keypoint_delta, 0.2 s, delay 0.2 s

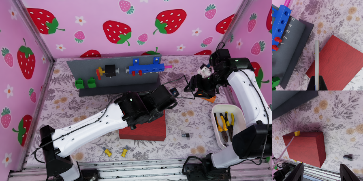R 260 644 413, -42 89 17, 87 45 -19, 59. L 68 603 330, 20 77 60, 51 44 -74, 4. Camera 874, 1 84 55, 100 -1 0

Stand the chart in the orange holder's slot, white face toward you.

R456530546462455450396447409 L501501502495497506499501499
